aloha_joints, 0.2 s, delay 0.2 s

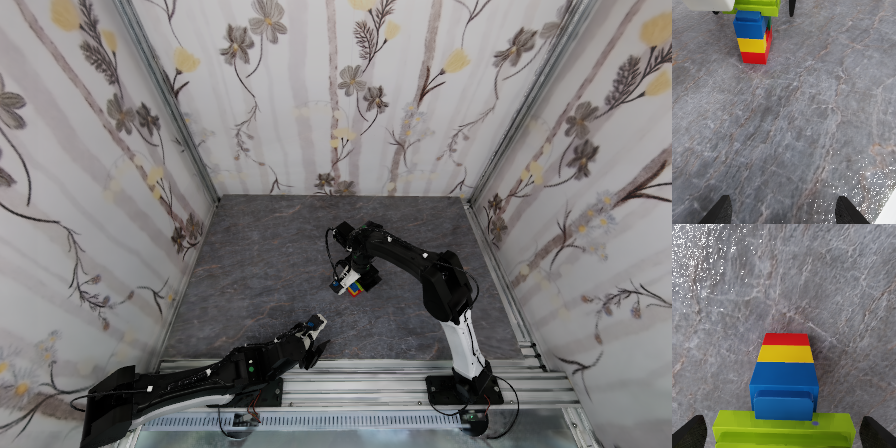R joints 41 125 106 -72 0 -87, 313 -27 65, -3 -2 -100, 78 62 -4, 87. L joints -68 36 4 -3 -20 -14, 136 102 60, 58 -60 -54, -72 -69 0, 60. Camera -125 67 899, 63 -2 -77, -1 -100 1
[-1.191, 0.633, 0.068, -0.048, -0.341, -0.246, 0.63, 0.719, 2.183, 1.850, -1.257, 0.003, -1.526, 0.92]

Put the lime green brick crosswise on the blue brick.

[-1.191, 0.633, 0.068, -0.048, -0.341, -0.246, 0.64, 0.719, 2.131, 1.998, -1.429, 0.007, -1.530, 0.92]
